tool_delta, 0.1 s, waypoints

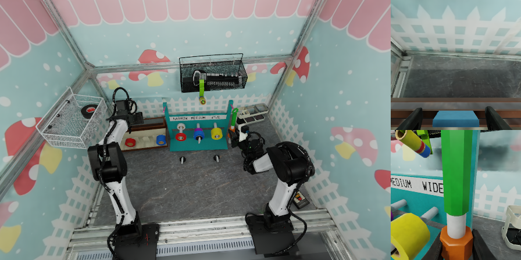R 200 676 556, -44 -6 90, 90 1 44, 31. L -378 677 661, -10 68 73, 99 0 13, 70. Camera 852, -1 77 64, 100 1 0

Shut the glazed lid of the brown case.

R500500500501500501469 L500501499500500500470
